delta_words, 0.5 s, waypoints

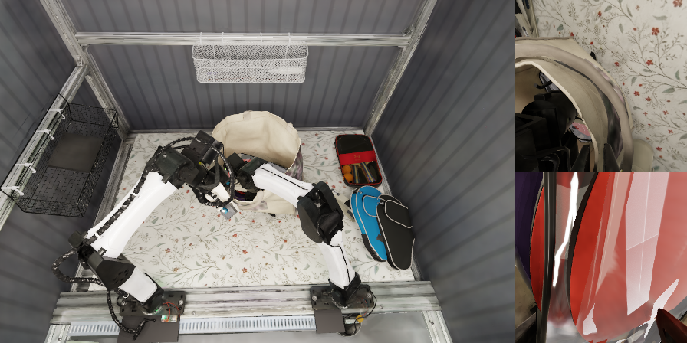R 15 883 538, 19 90 40, 10 -42 90, 91. L -87 688 405, 41 89 20, -74 46 -49, 9. Camera 970, 1 82 57, 100 -1 0

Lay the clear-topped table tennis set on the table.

R left 7 up 57 near 3 tipaway 4 ccw 1 tipleft 3 open 1 L left 5 up 12 near 4 tipaway 1 ccw 1 tipright 1 close 9
